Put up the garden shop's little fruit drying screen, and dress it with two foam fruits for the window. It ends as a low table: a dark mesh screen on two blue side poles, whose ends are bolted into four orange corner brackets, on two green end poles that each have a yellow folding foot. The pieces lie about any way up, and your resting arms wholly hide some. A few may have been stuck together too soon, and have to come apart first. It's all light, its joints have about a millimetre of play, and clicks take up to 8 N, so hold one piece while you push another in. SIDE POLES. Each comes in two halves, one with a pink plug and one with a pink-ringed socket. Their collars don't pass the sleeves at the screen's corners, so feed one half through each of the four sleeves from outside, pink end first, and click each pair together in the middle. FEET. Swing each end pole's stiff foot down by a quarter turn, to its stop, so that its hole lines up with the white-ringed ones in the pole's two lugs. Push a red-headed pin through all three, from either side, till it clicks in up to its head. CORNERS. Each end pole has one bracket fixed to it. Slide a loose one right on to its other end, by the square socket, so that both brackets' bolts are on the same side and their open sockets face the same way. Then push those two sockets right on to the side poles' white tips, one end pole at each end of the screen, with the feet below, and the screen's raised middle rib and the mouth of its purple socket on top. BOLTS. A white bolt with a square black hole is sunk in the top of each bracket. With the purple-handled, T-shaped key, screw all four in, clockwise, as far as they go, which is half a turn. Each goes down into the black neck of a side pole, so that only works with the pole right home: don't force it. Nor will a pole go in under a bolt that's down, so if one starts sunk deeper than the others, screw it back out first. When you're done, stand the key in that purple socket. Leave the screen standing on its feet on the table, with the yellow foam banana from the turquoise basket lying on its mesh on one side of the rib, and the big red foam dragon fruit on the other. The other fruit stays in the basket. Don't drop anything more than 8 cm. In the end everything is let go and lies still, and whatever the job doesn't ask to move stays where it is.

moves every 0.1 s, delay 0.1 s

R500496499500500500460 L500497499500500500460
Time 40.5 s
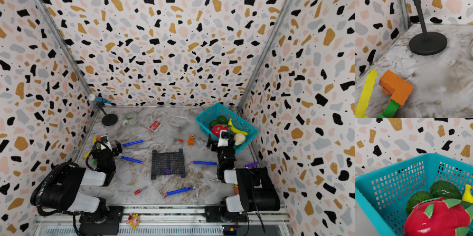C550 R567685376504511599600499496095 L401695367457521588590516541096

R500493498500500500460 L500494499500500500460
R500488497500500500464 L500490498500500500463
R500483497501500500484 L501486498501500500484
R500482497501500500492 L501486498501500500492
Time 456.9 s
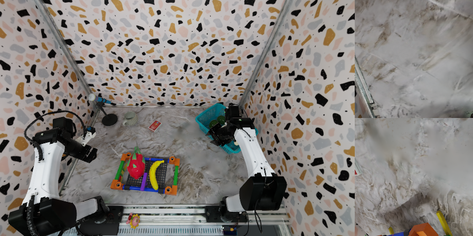C550 R548671361459586531553550431041 L395671337493597525595514471097

hold
hold
hold
hold
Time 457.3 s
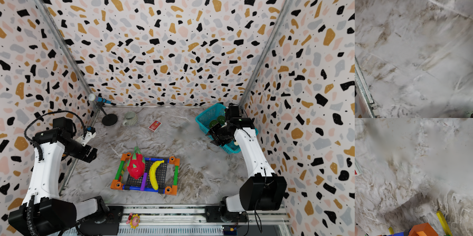C550 R548671361459586531553550431041 L395671337493597525595514471097

done
